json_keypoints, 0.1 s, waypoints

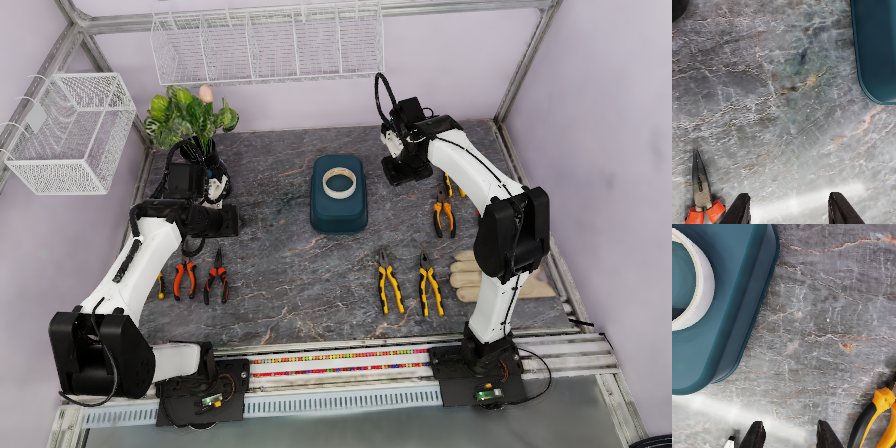R 412 -167 158, 34 12 -93, 31 -95 -1, 27. L 305 229 156, 45 -27 -85, -13 -96 24, 40. Camera -178 8 898, 53 -2 -85, -6 -100 -1
{"right": {"points": [371.4, -181.4, 270.5, 404.5, -144.7, 158.6, 419.3, -189.4, 158.2]}, "left": {"points": [251.4, 261.9, 257.7, 301.6, 200.5, 162.8, 309.3, 258.0, 148.5]}}

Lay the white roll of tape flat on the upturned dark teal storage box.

{"right": {"points": [368.8, -184.6, 278.6, 404.7, -146.7, 167.9, 419.8, -192.1, 167.5]}, "left": {"points": [251.6, 261.5, 258.1, 301.8, 200.4, 163.0, 309.4, 258.2, 148.8]}}
